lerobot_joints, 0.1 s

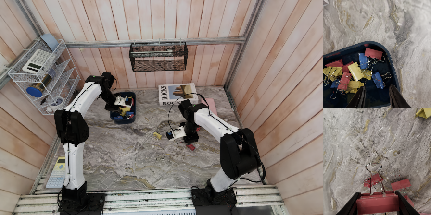R joints 19 90 66 -63 -3 -83, 261 -203 98, 1 8 -100, 98 20 3, 50. L joints -11 130 126 -78 18 91, 453 160 133, 7 -32 -95, -96 22 -14, 33. Camera -142 -72 857, 64 -1 -77, -4 -100 -2
{"right_j1.pos": 18.9, "right_j2.pos": 90.1, "right_j3.pos": 65.5, "right_j4.pos": -62.7, "right_j5.pos": -3.2, "right_j6.pos": -82.9, "right_grip.pos": 57, "left_j1.pos": -11.4, "left_j2.pos": 130.3, "left_j3.pos": 126.5, "left_j4.pos": -78.1, "left_j5.pos": 17.6, "left_j6.pos": 91.4, "left_grip.pos": 38}

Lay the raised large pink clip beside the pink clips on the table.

{"right_j1.pos": 19.6, "right_j2.pos": 83.8, "right_j3.pos": 58.3, "right_j4.pos": -64.4, "right_j5.pos": 10.5, "right_j6.pos": -86.4, "right_grip.pos": 44, "left_j1.pos": -12.7, "left_j2.pos": 132.0, "left_j3.pos": 126.5, "left_j4.pos": -74.7, "left_j5.pos": 10.7, "left_j6.pos": 97.2, "left_grip.pos": 38}
